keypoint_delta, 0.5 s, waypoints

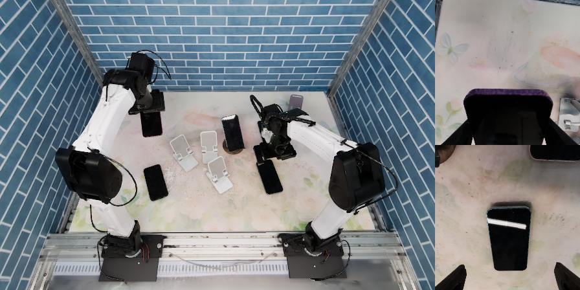R 207 760 425, 0 100 3, 98 0 21, 92. L -243 612 555, -10 88 45, 98 2 18, 71. Camera 854, 0 84 54, 100 0 0

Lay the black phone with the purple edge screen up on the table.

R500500500495500499504500501 L426630587501525388548529403
